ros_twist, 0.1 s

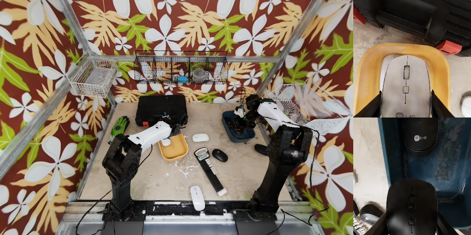R 419 -326 107, 9 11 -99, 11 -99 -11, 60. L 399 103 104, 50 14 -85, 37 -93 6, 60. Camera -46 63 795, 63 0 -78, 0 -100 0

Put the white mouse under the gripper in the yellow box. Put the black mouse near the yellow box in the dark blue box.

right_twist: {linear: {x: 0.009, y: -0.022, z: -0.006}, angular: {x: 0.02, y: -0.01, z: 0.03}}
right_gripper: {position: 0.054}
left_twist: {linear: {x: 0.003, y: -0.019, z: -0.009}, angular: {x: 0.01, y: -0.02, z: -0.03}}
left_gripper: {position: 0.055}
